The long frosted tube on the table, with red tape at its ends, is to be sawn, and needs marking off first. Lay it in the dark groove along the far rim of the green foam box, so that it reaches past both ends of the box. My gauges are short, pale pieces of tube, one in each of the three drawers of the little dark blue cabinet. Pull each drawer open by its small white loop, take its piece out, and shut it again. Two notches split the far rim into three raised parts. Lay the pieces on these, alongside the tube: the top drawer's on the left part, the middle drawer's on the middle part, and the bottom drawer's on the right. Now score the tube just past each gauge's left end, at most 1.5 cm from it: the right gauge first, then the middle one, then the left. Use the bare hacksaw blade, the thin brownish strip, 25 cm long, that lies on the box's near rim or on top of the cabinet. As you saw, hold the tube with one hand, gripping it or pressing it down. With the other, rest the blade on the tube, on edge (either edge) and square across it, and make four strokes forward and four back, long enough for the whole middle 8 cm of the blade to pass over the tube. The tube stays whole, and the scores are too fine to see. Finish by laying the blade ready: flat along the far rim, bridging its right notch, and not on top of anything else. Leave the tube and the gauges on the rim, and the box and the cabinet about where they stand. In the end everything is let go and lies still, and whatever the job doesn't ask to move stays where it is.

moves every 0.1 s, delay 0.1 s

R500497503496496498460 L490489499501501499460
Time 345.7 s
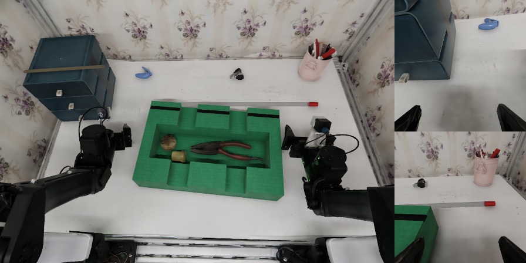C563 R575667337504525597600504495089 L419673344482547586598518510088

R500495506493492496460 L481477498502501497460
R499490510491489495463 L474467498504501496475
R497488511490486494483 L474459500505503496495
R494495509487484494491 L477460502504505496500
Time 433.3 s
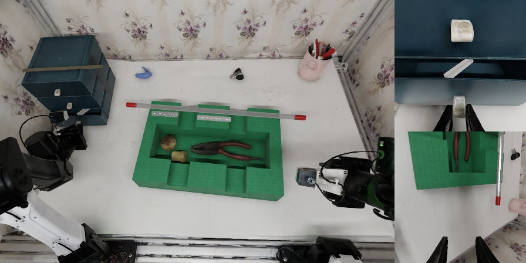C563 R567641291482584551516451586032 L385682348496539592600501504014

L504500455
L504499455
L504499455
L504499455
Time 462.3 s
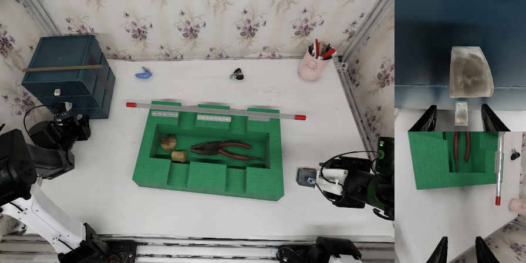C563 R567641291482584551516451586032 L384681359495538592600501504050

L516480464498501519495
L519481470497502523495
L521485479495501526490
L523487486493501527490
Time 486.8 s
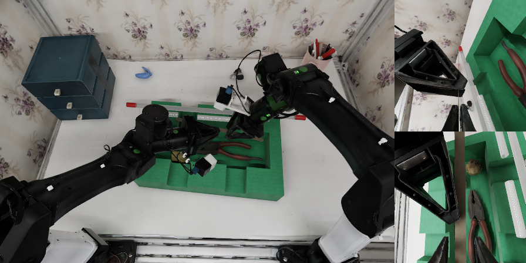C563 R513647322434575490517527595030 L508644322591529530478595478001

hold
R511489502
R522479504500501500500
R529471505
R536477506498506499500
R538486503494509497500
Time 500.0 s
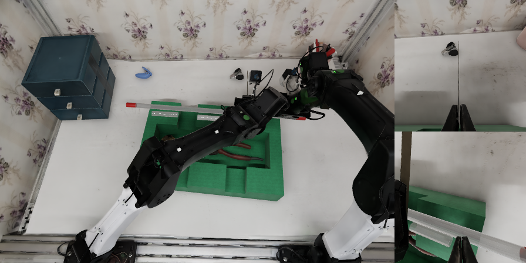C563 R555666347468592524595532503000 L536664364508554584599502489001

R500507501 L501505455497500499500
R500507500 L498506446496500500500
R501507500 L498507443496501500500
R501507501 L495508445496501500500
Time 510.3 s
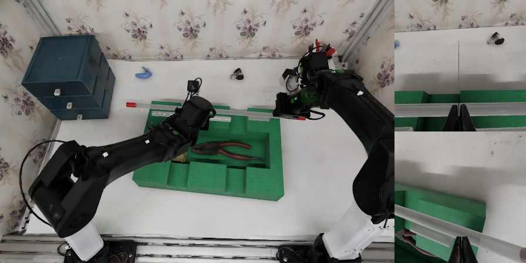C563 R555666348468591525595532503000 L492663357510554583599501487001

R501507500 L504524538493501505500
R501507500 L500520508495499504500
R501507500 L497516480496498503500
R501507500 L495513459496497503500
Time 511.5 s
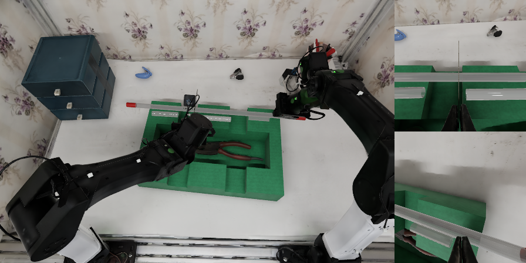C563 R555666348468591525595532503000 L490663341509554584599501488001

R501507500 L508517524496503503500
R501507500 L508519536495504503500
R501507500 L507521539494504504500
R501507500 L506522541493503505500
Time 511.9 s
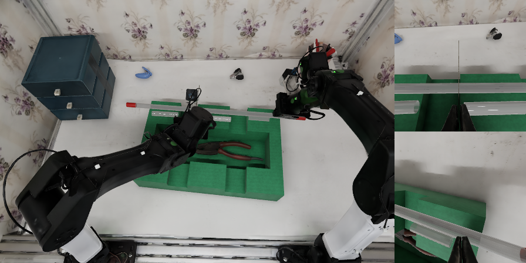C563 R555666348468591525595532503000 L492663351510554583599501488001

R501507500 L505523541493502505500
R501507500 L504523540493502505500
R501507500 L503524538494501505500
R501507500 L500520508495500504500
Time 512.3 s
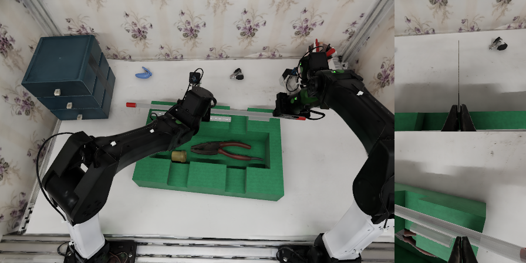C563 R555666348468591525595532503000 L493664366510554583599501488001

R501507500 L498516479496498503500
R501507500 L496513460496497502500
R501507500 L493514450495497503500
R501507500 L492515449494497504500
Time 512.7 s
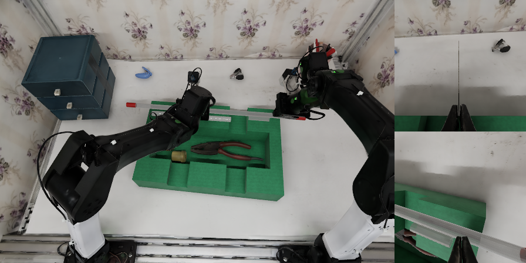C563 R555666348468591525595532503000 L492664360509554584599501489001

R501507500 L489516450494497504500
R501507500 L489517450494498505500
R501507500 L489518449493498505500
R501507500 L490519452492499506500
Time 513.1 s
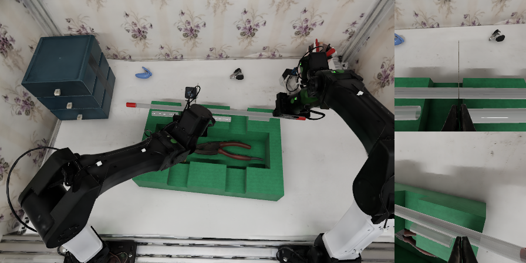C563 R555666348468591525595532503000 L490663346509554584599501489001

R501507500 L496518480493501505500
R501507500 L502518507494502504500
R501507500 L507517524495503503500
R501507500 L508519536495503503500
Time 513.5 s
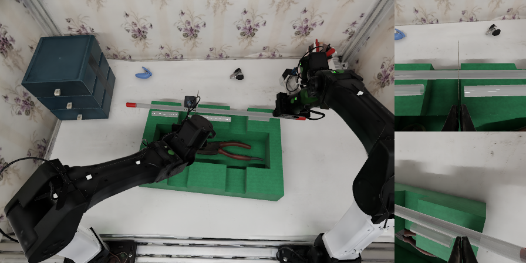C563 R555666348468591525595532503000 L490663342509554583599501488001

R501507500 L507521540494504504500
R501507500 L506522541494504505500
R501507500 L505523541494503505500
R501507500 L505523540494502505500
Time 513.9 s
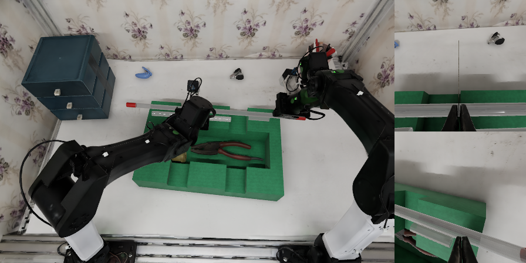C563 R555666348468591525595532503000 L493664359510554583599501487001

R501507500 L504524538493501505500
R501507500 L500520509494499504500
R501507500 L497516480495498503500
R501507500 L495513459496497502500
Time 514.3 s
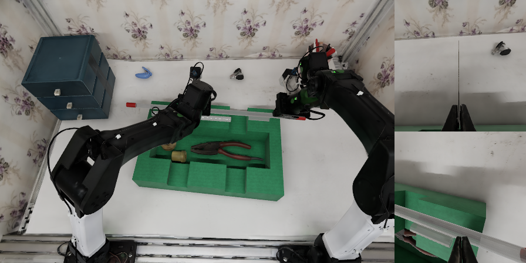C563 R555666348468591525595532503000 L493664367509554584599501488001

R501507500 L492513449495497503500
R501507500 L492514448495497503500
R501507500 L491515451495497504500
R501507500 L489517452494497505500
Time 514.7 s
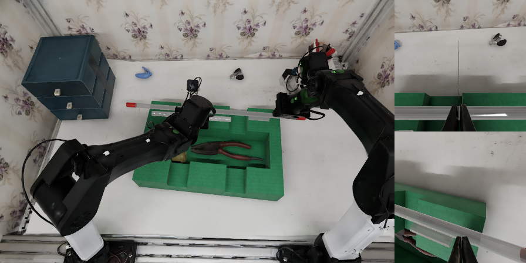C563 R555666348468591525595532503000 L491663354509554584599501489001

R501507500 L489520451493498506500
R501507500 L488522450492499506500
R501507500 L495509471496499503500
R501507500 L503497493500499499500
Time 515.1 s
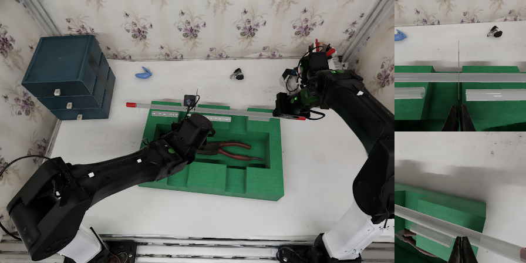C563 R555666348468591525595532503000 L490663340509554584599501488001

R501507500 L503485502
R501507500 L501473504499500500500
R501507500 L501474503
R501507500 L500480502
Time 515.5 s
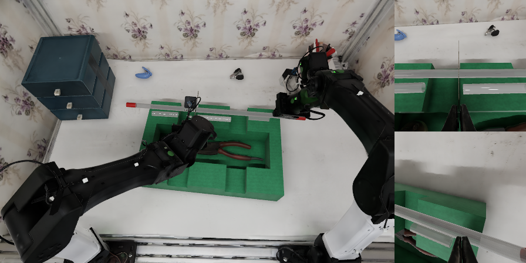C563 R555666348468591525595532503000 L491658340510553584599500488001

R501507500 L499493500
R501507500 L500501499498500502500
R501507500
R501507500
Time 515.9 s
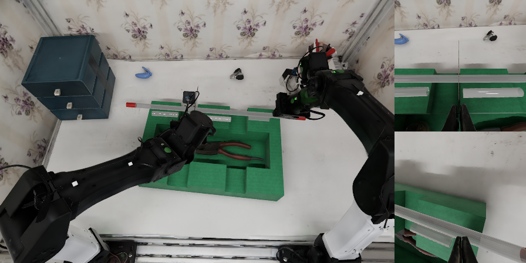C563 R555666348468591525595532503000 L490656340510554584599501488001

R501507500 L502499501
R501507500
R501507500 L501502500
R501507500 L501502500
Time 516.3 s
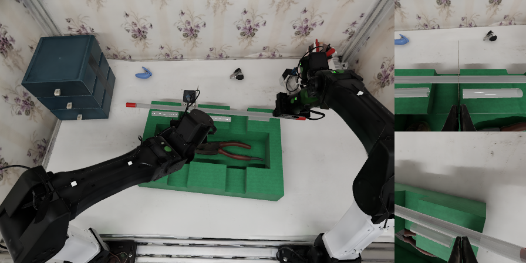C563 R555666348468591525595532503000 L490655340510554584599501488001

R501507500 L501502500
R501507500
R501507500
R501507500
R501507500
R501507500
R501507500 L486497501
R501507500 L471494503
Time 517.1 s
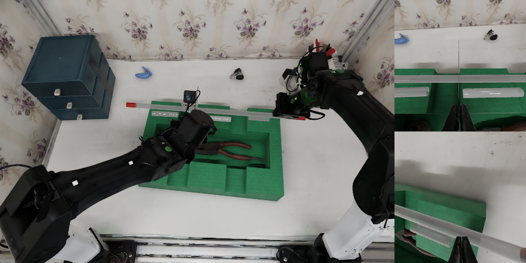C563 R555666348468591525595532503000 L490656340509554583599501488001

R501507500 L466493502
R501507500 L459492501
R501507500 L461492500
R501507500 L466495499501503500500
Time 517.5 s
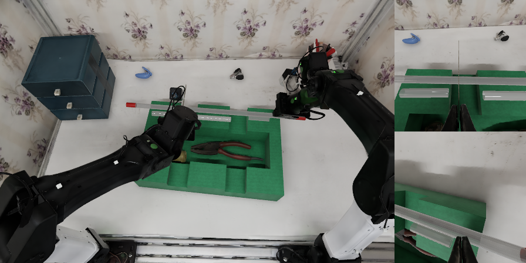C563 R555666348468591525595532503000 L478655342507555583600502491001

R501507500 L465497499501503500500
R501507500 L465498499501504499500
R501507500 L469499498501504499500
R501507500 L470499499502504499500
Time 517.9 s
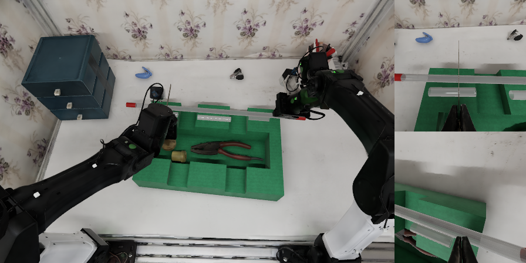C563 R555666348468591525595532503000 L464656343505556583600502493001

R501507500 L476499499503505499500
R501507500 L476501499502504499500
R501507500 L480499499503504499500
R501507500 L487500500503504498500
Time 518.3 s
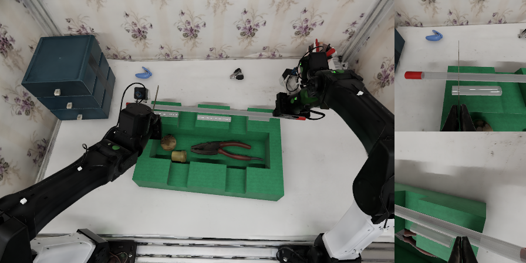C563 R555666348468591525595532503000 L456657344505557582600502492001

R501507500 L492502499503504498500
R501507500 L495503499503504499500
R501507500 L497501499503504499500
R501507500 L497502499503503499500
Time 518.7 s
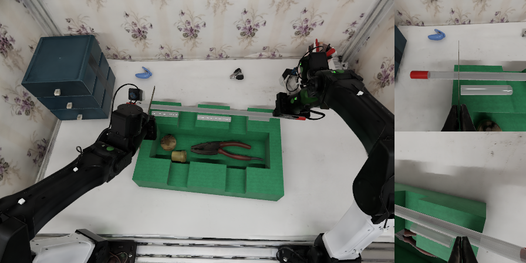C563 R555666348468591525595532503000 L453659344507556582600502490001

R501507500 L496503500503502499500
R501507500 L496506500502502499500
R501507500 L495507500
R501507500 L496507500
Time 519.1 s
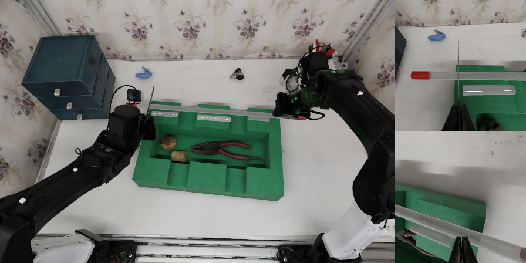C563 R555666348468591525595532503000 L452659345508555583599501490001

R501507500 L497507499
R501507500 L499505498
R501507500 L500504498
R501507500 L499504498
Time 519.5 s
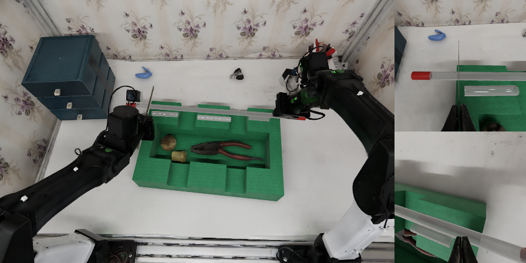C563 R555666348468591525595532503000 L452660345508555583599501490001

R501507500 L499504498
R501507500 L499503498
R501507500
R501507500
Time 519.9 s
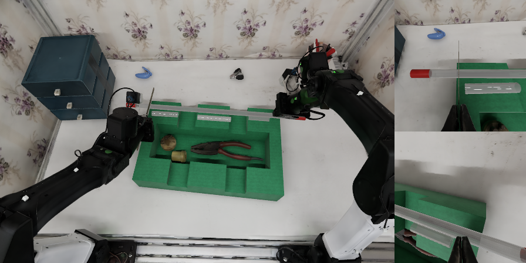C563 R555666348468591525595532503000 L452661345509555583599501489001

R501507500
R501507500
R501507500
R501507500
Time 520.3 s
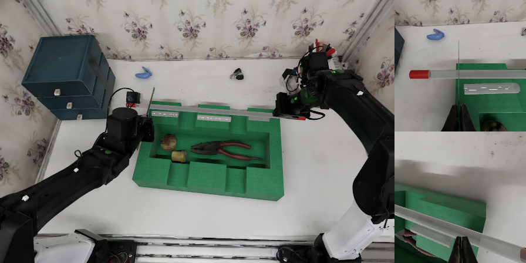C563 R555666348468591525595532503000 L452661345509555583599501488001

R501507500 L500507499500499501500
R501507500 L501515499499498502500
R501507500 L500520496497498503500
R501507500 L500522494495499503500
R501507500 L500520494493499503500
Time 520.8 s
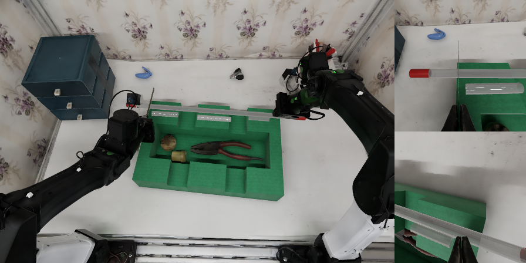C563 R555666348468591525595532503000 L451663345508553584599502489001

R501507500 L500518494492500503500
R501507500 L503516509493501502500
R501507500 L505514523494502501500
R501507500 L506513523494503501500
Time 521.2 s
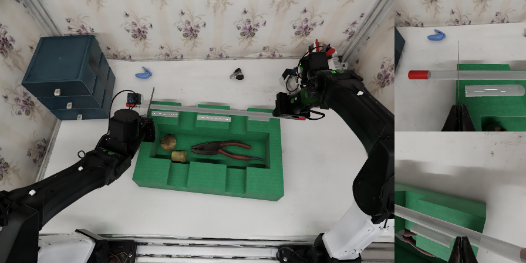C563 R555666348468591525595532503000 L452663349508553584599502489001

R501507500 L504515527493502501500
R501507500 L504517530493502501500
R501507500 L504519536492502502500
R501507499 L503520537492501502500
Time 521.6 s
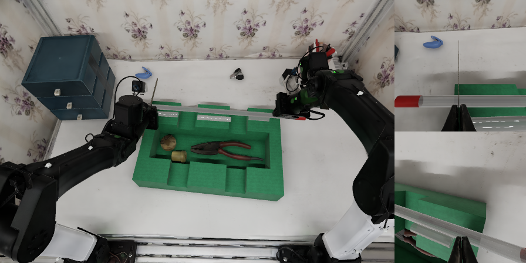C563 R555666348468591525595532503000 L454663360509553584599501488001

R501507500 L503522536491501503500
R501507500 L503523535491501503500
R501507500 L500521505491500502500
R501507500 L497518475492498502500
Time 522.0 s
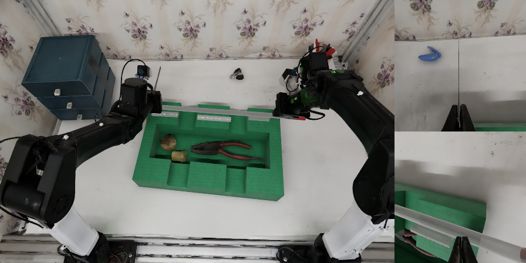C563 R555666348468591525595532503000 L455664372509553584599501489001

R501507500 L495517454492497501500
R501507500 L495518445491497502500
R501507500 L495519446491497502500
R501507499 L494521448490498502500
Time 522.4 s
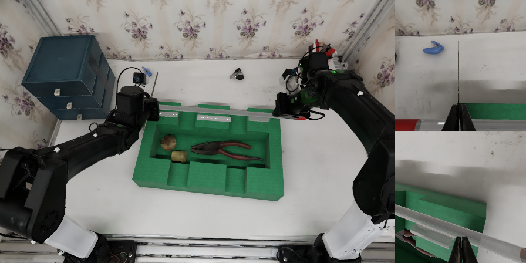C563 R555666348468591525595532503000 L453663361508553584599501490001

R501507499 L493522447489498502500
R501507500 L493524446489499503500
R501507500 L494525447488499503500
R501507500 L498521475490500503500
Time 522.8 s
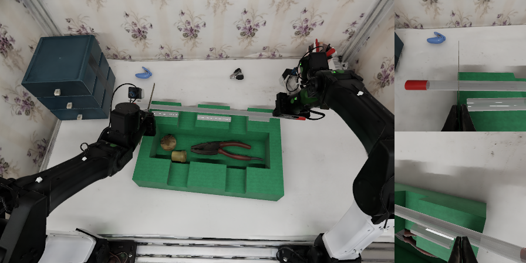C563 R555666348468591525595532503000 L451663347508553584599501489001

R501507500 L502517503492501502500
R501507500 L506514522494502501500
R501507500 L506516532494502501500
R501507500 L504518536493502502500
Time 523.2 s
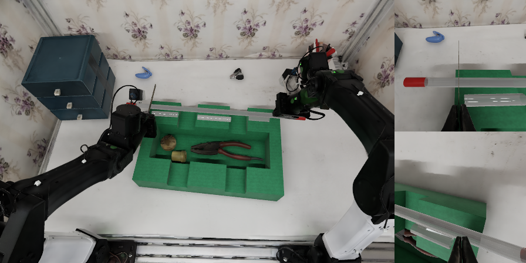C563 R555666348468591525595532503000 L453663352509553584599501489001

R501507500 L504519538493502502500
R501507500 L504520538492502502500
R501507500 L504522537491502503500
R501507499 L503523537491501503500
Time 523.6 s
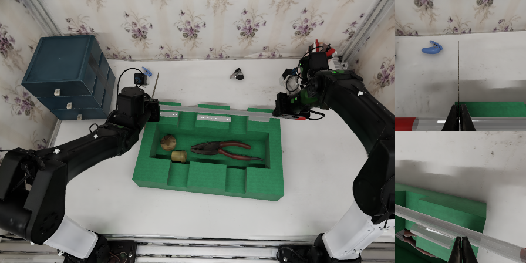C563 R555666348468591525595533503000 L454664367509553584599501489001

R500507499 L500521507491500502500
R500507499 L498518476492498502500
R501507499 L496516454492497501500
R501507500 L495518445491497502500
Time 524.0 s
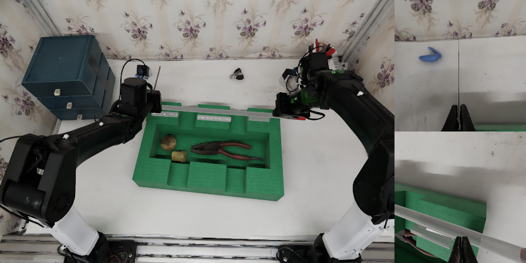C563 R555666348468591525594533504000 L454664370509553584599501489001

R500507499 L495520446491498502500
R500506499 L494521448490498502500
R500507499 L493522447489498502500
R501506500 L494523446489499503500
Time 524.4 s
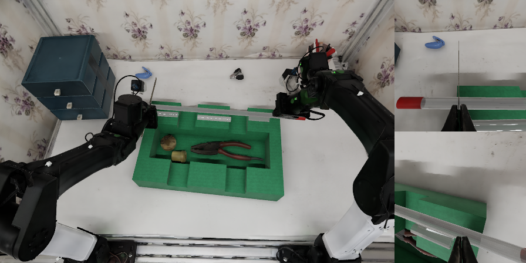C563 R555666348468591525594533504000 L452663354508553584599501490001

R501507499 L494525447488499503500
R501507499 L498521475490500503500
R501507499 L502518503492501502500
R501507499 L505514522494502501500
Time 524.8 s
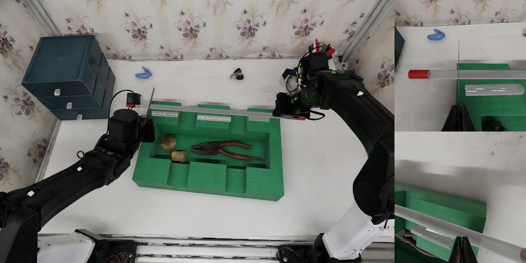C563 R555666348468591525594533504000 L452663346509553584599501489001

R501507499 L506516532494502501500
R500507499 L504518536493502502500
R501507499 L504519538493502502500
R501507499 L504520538492502502500
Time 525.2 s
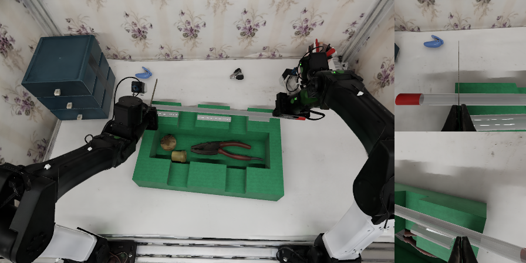C563 R555666348468591525594533504000 L453663358509553584599501489001

R501507499 L504522537491501503500
R501507499 L503523536491501503500
R501507499 L501520506492500502500
R501507499 L497518477492498502500
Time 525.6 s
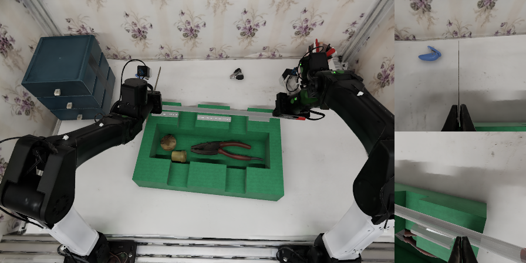C563 R555666348468591525594533504000 L455664373509553584599501489001

R501507499 L495516455492497501500
R501507499 L495518446491497502500
R501507499 L495519446491497502500
R501507499 L494521447490498502500
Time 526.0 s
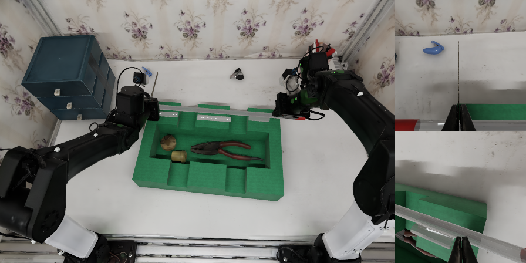C563 R555666348468591525594533504000 L453664363508553584599501490001

R501507499 L493522447489498502500
R501507499 L493523445488499503500
R501507499 L494525447488499503500
R501507499 L498521475490500503500
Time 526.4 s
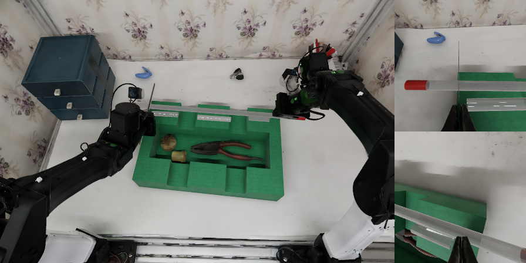C563 R555666348467591525594533504000 L452663349508553584599501490001

R501507499 L502518503492501502500
R501507499 L506514522494503502500
R501507499 L506516532494503502500
R501507499 L505518536493502502500
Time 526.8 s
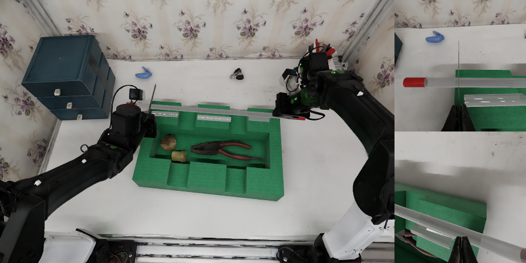C563 R555666348467591525594533504000 L453663352509553584599501489001

R501507499 L504519538493502502500
R501507499 L504520538492502502500
R501507499 L503522537492501502500
R501507499 L503523536491501502500
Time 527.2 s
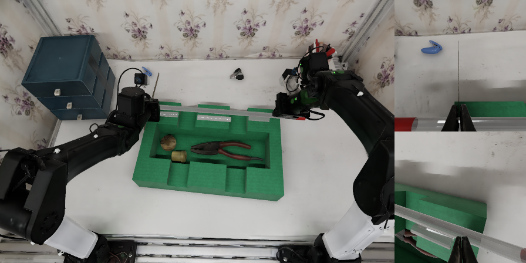C563 R555666348467591525594533504000 L454664367509553584599501488001

R501507499 L501520507492499502500
R501507499 L498518477492498502500
R501507499 L496516455492497502500
R501507499 L494518445491497502500
